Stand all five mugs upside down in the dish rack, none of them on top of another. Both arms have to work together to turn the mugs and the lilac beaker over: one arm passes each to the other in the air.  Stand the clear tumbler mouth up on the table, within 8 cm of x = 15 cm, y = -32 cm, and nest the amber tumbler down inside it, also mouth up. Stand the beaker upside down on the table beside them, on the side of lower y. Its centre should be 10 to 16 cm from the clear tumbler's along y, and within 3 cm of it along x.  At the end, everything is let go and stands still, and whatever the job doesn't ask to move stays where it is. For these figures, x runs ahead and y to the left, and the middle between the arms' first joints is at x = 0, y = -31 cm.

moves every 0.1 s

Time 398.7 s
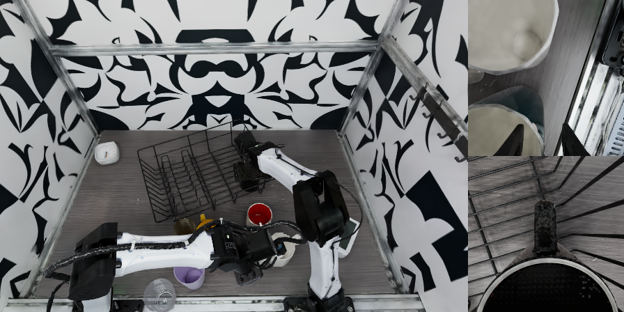C551 R515703387499593537599496513083 L513702304531594511528502404038

R497501505
R497500504
R497500503
R497500503
R497500503
R497500502
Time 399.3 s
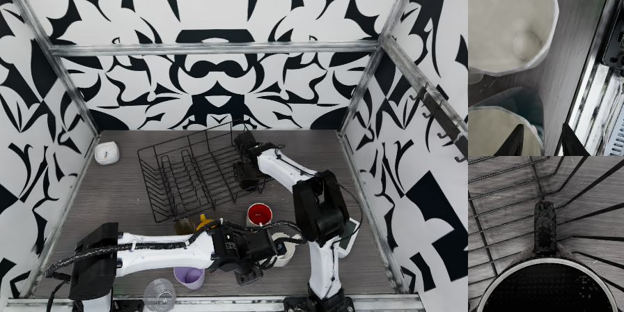C551 R514703387498592538599497513083 L513702304532594511528502404038

R497500502
R498500502
hold
hold
L500500500500500500462
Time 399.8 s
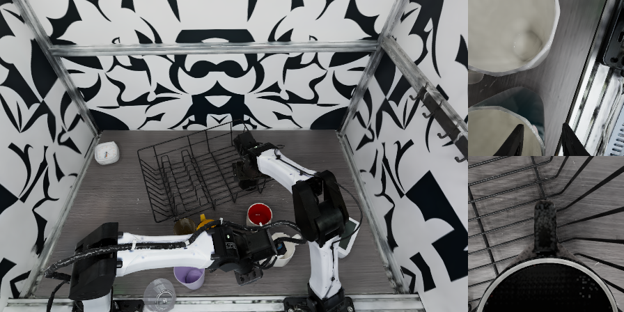C551 R514703388498592539599497513083 L513702304532594511528502404027

L500500500500500500462
L500500500500500500483
L500500500500501500493
L500500500500501500493
L500500500500501500493
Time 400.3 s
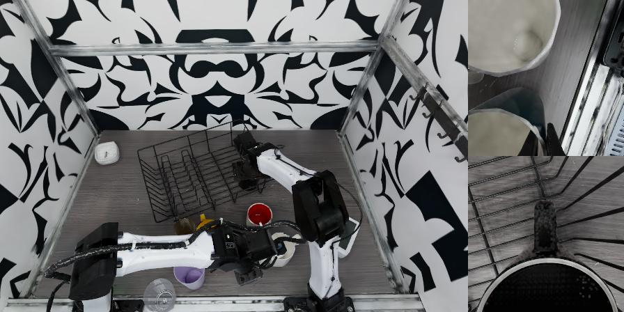C551 R514703388498592539599497513083 L513702304532594511528502404007

R500500500500500500514
R500500500500500500514
R500500500500500500513
R501501497
R501502496
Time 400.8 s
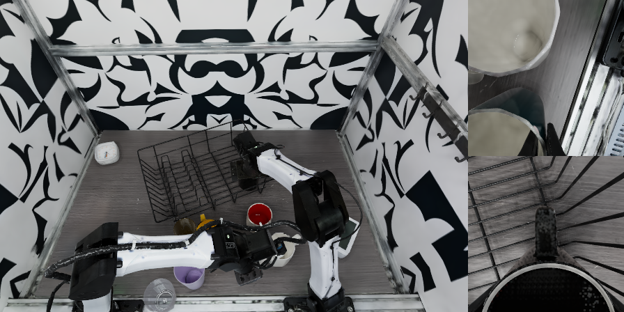C551 R514703389498591541599497512095 L513702304532594511528502404007

R501502496
R501499496
R501496496
R501486496 L500494500
R500476497 L500489500
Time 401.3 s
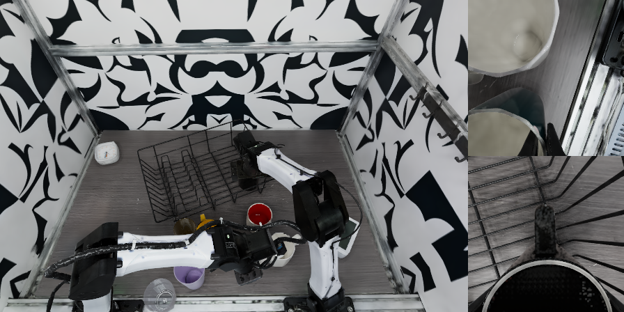C551 R514701389498591540599497512095 L513702304532594511527502404007

R500463497 L499476500
R501456495 L499464500
R504453490498501503500 L499451501500499495493
R507453484498501507500 L501442502501498488493
R510455477498502512500 L497437503501497481493
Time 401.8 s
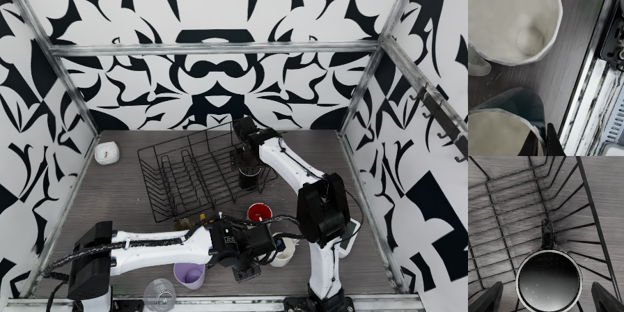C551 R513687389496591541599499512095 L511696305530595510528501404007

R509453475499502518500 L494430503501496476493
R511454474500504523500 L494430505500495470493
R510462471500504525500 L498433508500495467493
R508470467499503527500 L503437511500495465493
R504472469500502529500 L506436513501495463493
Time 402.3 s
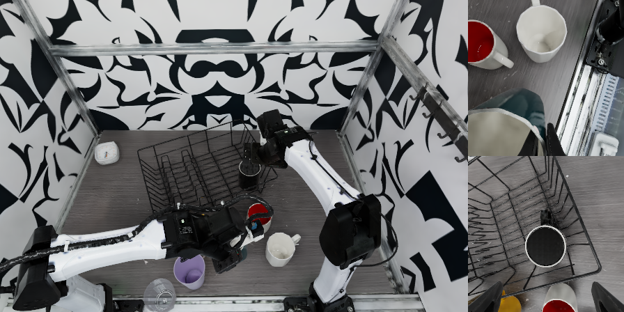C551 R520672380477587544597523504095 L502681308550586511534493406007

R502471471502502530500 L508434516501496461493
R501470472503502531500 L509432517502496459493
R500471471504502531500 L508431520503497457493
R499471471504502532500 L507430521504497456493
R497473471505502532500 L505430523505498456493
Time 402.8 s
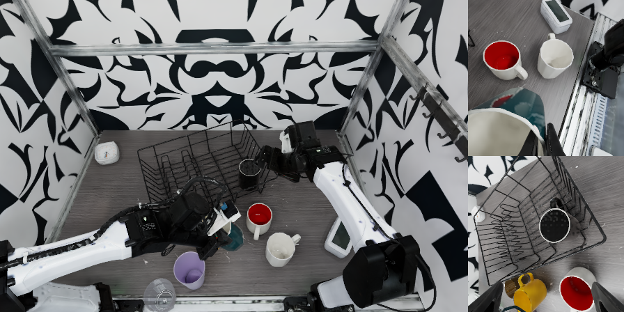C551 R525664368455575549584554496095 L496675316571568516540479411007

R496473471505501532500 L504428524506498455493
R493475472506501532500 L502427524507498454493
R492475473506501532500 L500426524509499454493
R490479482505499524500 L506428514510502461493
R489479483506499524500 L504425514512502461493
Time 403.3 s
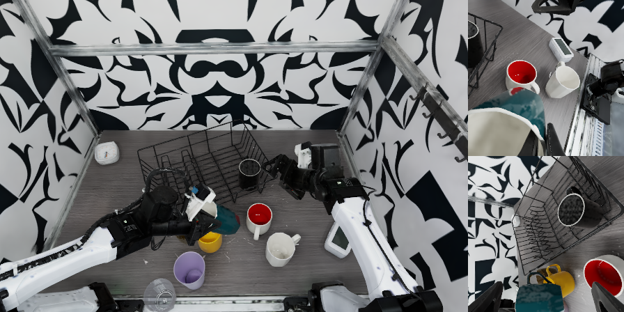C551 R526659358438556555562578492095 L489672326585547523543464417007

R490483491506498517500 L508426506513504466493
R491487484505499520500 L501427509514503464493
R488484482506500523500 L494427514514500461493
R485484478507502527500 L488427518514498458493
R487483484506500521500 L493428510515500464493
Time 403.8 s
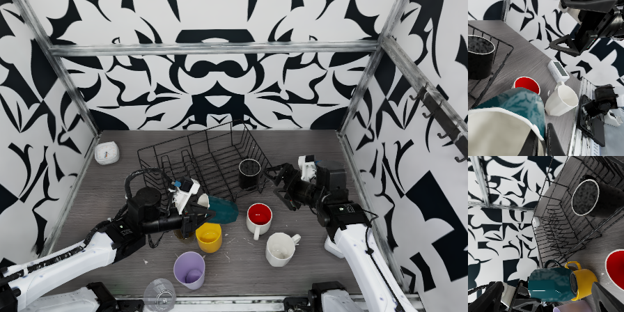C551 R524659351431539560542590490095 L485671334591527531540452422007

R490481493507499514500 L501425501517503471493
R493481500506497508500 L507426495519506476493
R486488493506498512500 L500431499518504474493
R479492486506500519500 L491436506516501470493
R470495483506502523500 L487441510515499467493
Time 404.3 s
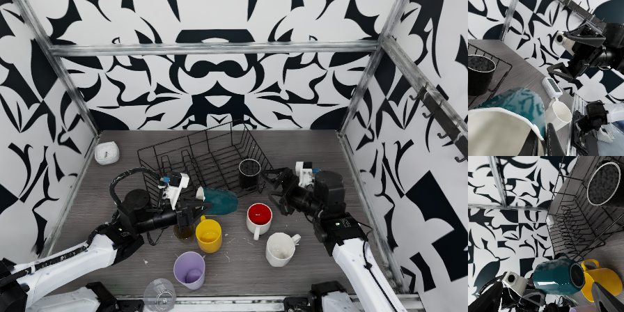C551 R519658348426527562527596491095 L482666338593510534534446423007

R471489488508504523500 L486442509516498467493
R478482497509506519500 L491437502518500470493
R485480503509507516500 L494431496521502473493
R489480505509507513500 L495429494522502476493
R489485505508506510500 L495435492521502479493
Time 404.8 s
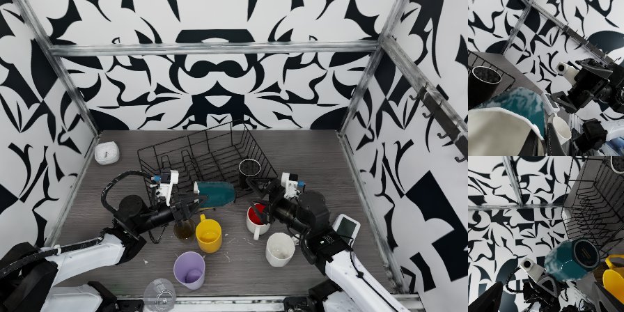C551 R509658345424512564509599492095 L480664342592495539529441425007

R491490504507505508500 L495443491519502482493
R493491503506504507500 L496450491517502484493
R494491502506504506500 L496452492517502485493
R494492501506503506500 L496453492517502486493
R493493500506503505500 L495452492517502486493
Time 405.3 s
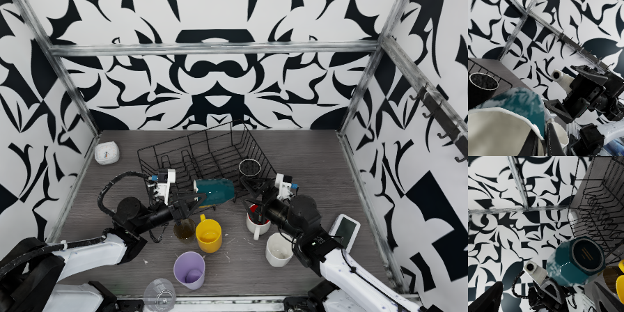C551 R505658345426507567504600493095 L479662343591489540526440424007

R495494501506502505500 L495452491517502486493
R497493501506502504500 L496453490517502487493
R500492500506502503500 L497454490516502488493
R501492499505501502500 L497455490516502488493
R501493498505500502500 L497455490516502488493
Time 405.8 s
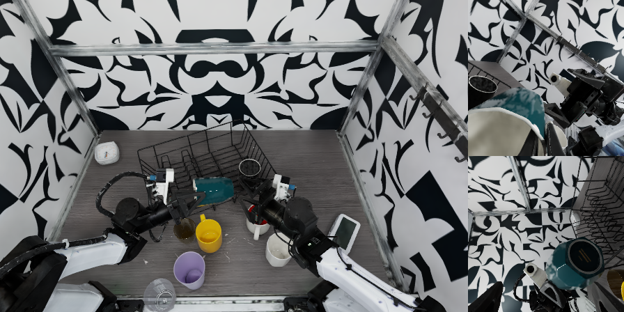C551 R503658346427505568502600494095 L479661343591486539524440424007

R501494498504500502500 L497456490516502489493
R501494498505500502500 L498461491515501490493
R501495498504500501500 L498466493513501492493
R501495498503499501500 L498470495511500493493
R500496499 L498475496509500495493
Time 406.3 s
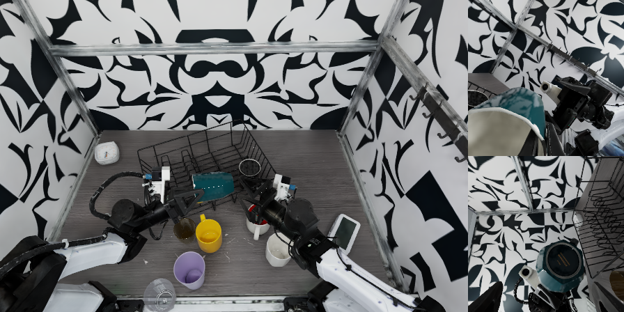C551 R504657346427502569500600497095 L478654342590477537520446418007

R500497499 L498482497507500496493
L499490498504500498493
hold
R499502499 L501504501
R499502499 L500505502
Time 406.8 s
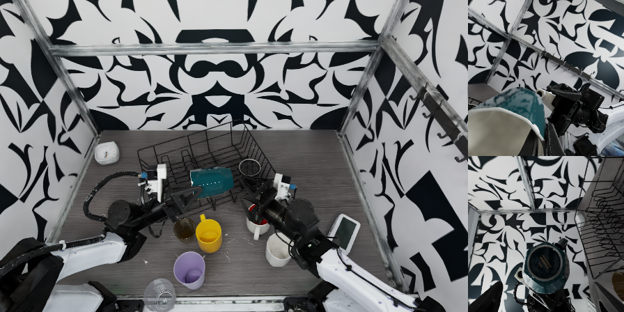C551 R504656345427501569499600498095 L478649341589472535517450415007

L500504502
L501504501
L501504501
L501504502
L500504502
L501504501
L501504501
L501504501
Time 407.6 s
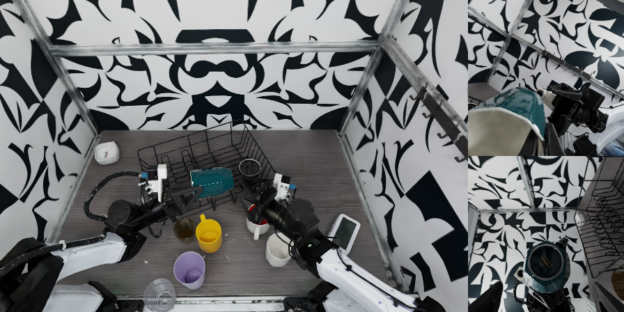C551 R503656345427501568500600499095 L478650341590472535517450415007

L500503501
L500502501
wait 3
R494500499
R488499498
R479499498
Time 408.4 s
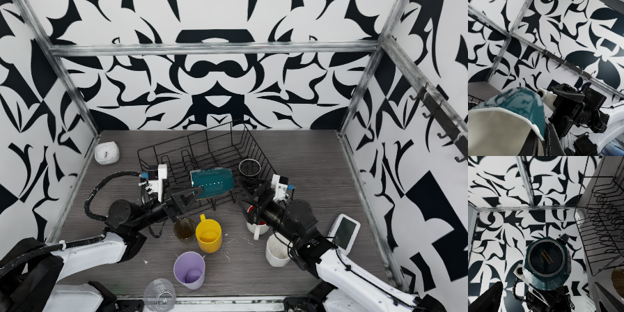C551 R501657344425502567500600498095 L478650341590473535518449416007

R474497502
R473491508501503502500
R475482514504504504500
R485477514505505505500
R487477515505504505500
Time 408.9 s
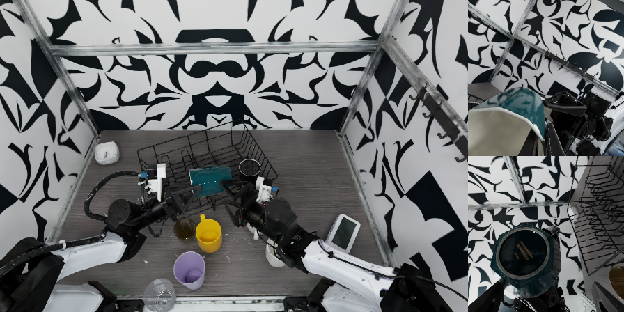C551 R491661345425507566504600494095 L477650342589473537520449416007

R488479514505503505500 L502500497
R487481516504503504500 L502500496
R491483512504502504500 L502500497
R492485510503502504500 L503500495
R492485510503501503500 L504501493501504501493
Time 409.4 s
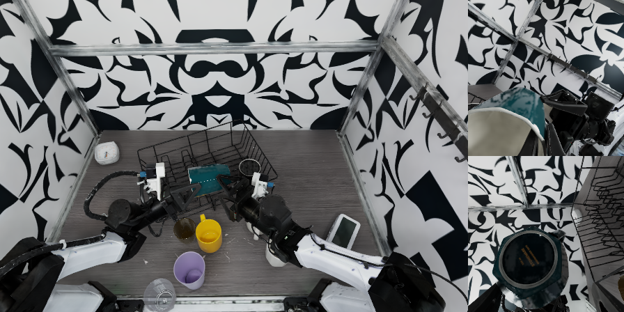C551 R489660348426505567503600496095 L476650344587472541522448417007

R491486512503501503500 L504501492501504501493
R492486512503501503500 L505501491501505501493
R493487512503501503500 L506501490501506501493
R494489513503500503500 L506501489501506501493
R494489511502500502500 L507501488501507501493
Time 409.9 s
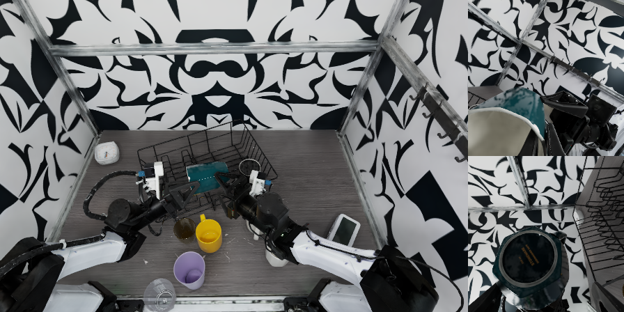C551 R487660350426504568502600496095 L475650345586472543524448418007

R494490509 L508501487501507501493
R495490507 L508501486501508502493
R495490507 L508501485501508502493
R495490507502500502460 L508501485501508502493
R495489507502501502460 L508501485501508502493
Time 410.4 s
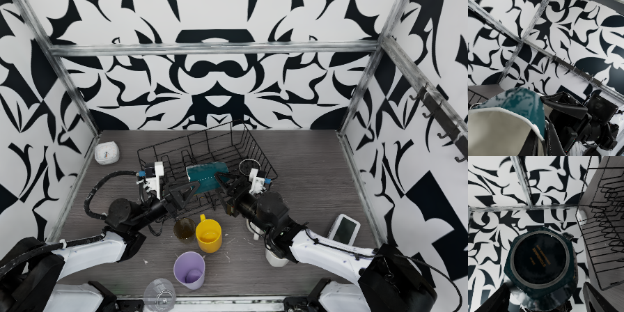C551 R487658351426501567500600498074 L475651346586473544525447419007

R495494506501500501460 L508499485502508501493
R496497505500501500460 L508498484503508501493
R498497505500501500460 L508498483503509501493
R498497504500501500460 L509498482503509501493
R499497504 L509498482503509501493
R499497504 L509498482503510501493
R499497504 L509498482503509501493
R498497503 L509498482503509501493
R498497503 L509498482503509501493
R499497504 L509498482503510501493
R499497504 L509498482503510501493
R499497504 L509498482503510501493
R498497503 L509498482503510501493
R498497503 L509498482503510501493
R498497503 L509498482503510501493
R499497504 L509498482503510501493
R499497504 L509498482503510501493
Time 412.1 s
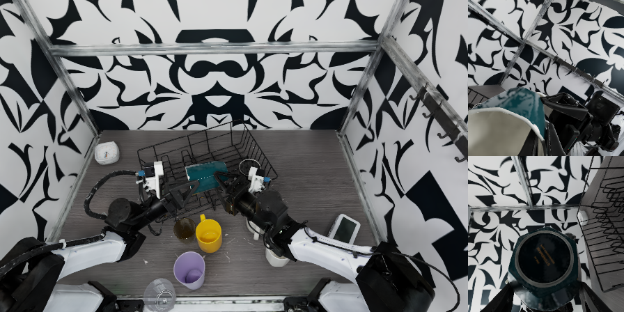C551 R486658352426501567500600498070 L475651346585473545526447420007

R499497504500501500527 L509498482503510501493
R498497503500501500527 L509498482503509501493
R498497503500501500524 L509498482503509501493
R501497501 L498496499
R501497500 L490494512500493497493
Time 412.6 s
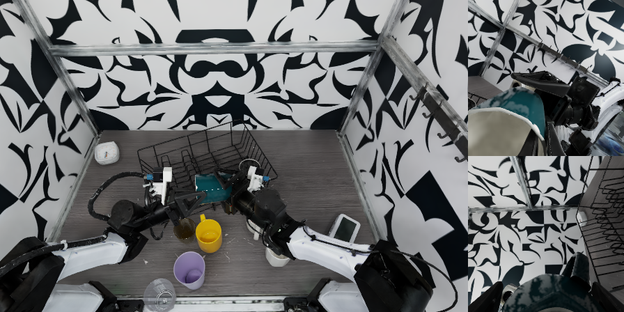C551 R486658353426502568501600498095 L480652338592475530514449415007

R501497500 L491494511500493497493
R501497500 L491495511500493497493
R501497500 L493496510499493497493
R501497500 L494497509499494498493
R501498500 L496499507498495498493
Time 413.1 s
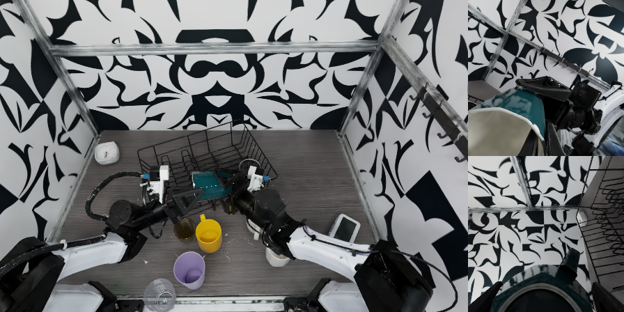C551 R486658353427502568501600498095 L479650340590473533516450415007

R501498500 L497500505499497499493
R501498499 L498500502
R500498499
R500498499
R500498499
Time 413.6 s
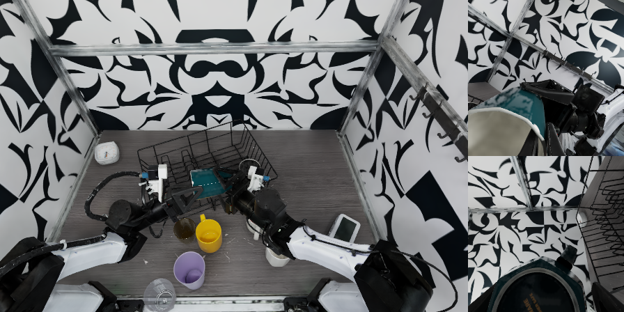C551 R486658353427502568501600498095 L478650341589473536518449416007

R500498499
R500498499
hold
hold
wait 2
R500500500500500500460
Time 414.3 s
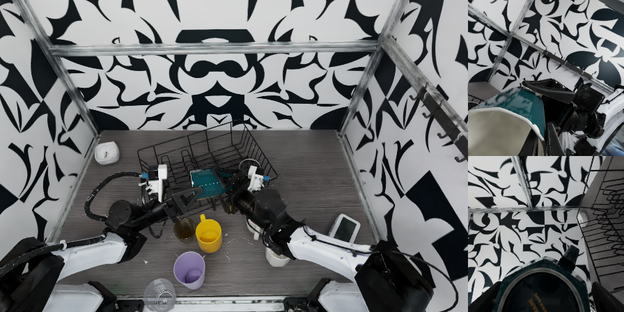C551 R486657353427501568500600498086 L478650341589473536518449416007

R500500500500500500460
R500500500500500500460
R500501500500500500460
R500501500500500500460
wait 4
L501500500500500500531
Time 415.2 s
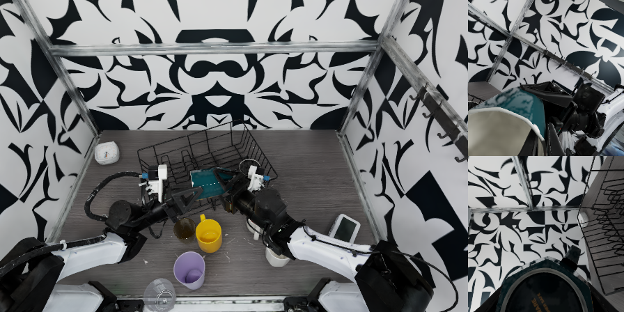C551 R486657353427501568500600498078 L478650341589472536518449416011

L501500500500500500531
L501502500499500501523
L502508504496500502500
L502509504496500502500
L502509504496500502500
L498508503496500502500
L494508502496500502500
R502498499 L486508500496500502500
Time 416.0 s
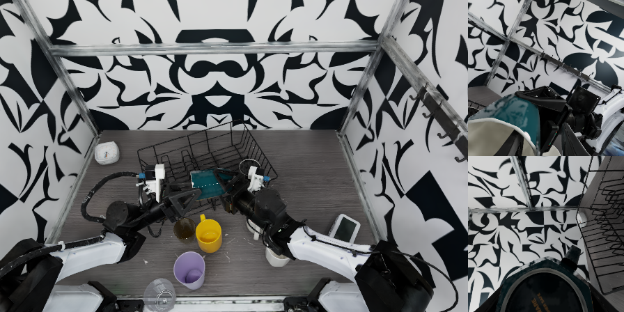C551 R486658353427502568501600498078 L476648340589470535517452414037

R503498498 L479508496496500502500
R508498497 L472509492496501502500
R512497496 L469509489496502502500
R513497502501500498490 L474511488495503506500
R512490509504500495490 L483519487492504510500
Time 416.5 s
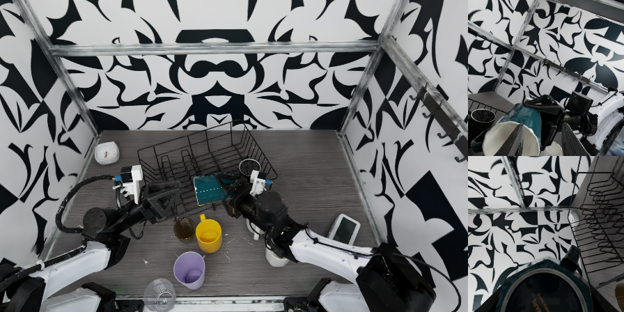C551 R489663352428508568505600495078 L464644338587468537521456413037

R509488520506500491490 L493529489489505516500
R504488526507499487490 L499542494485504520500
R500485534509498484490 L506553499482504524500
R498489539509498481490 L509556502482503525500
R498495542509498478490 L512555502483503527500
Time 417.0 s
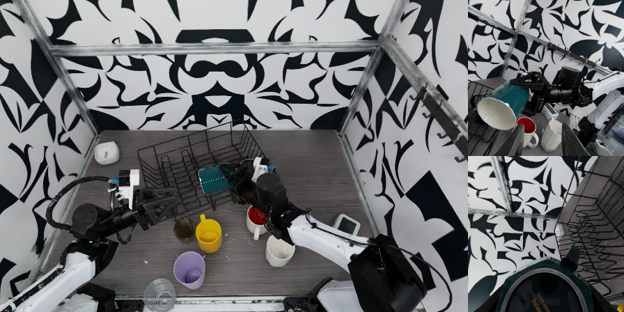C551 R491665364432520570526596499078 L462649335592486538529458414037

R499499543508498476490 L513555500484503528500
R498495529507498483490 L511547498485503522500
R500495530507498483490 L511548497486502523500
R500494533508498481490 L511549496486501525500
R500491530507499486490 L508539496488501521500
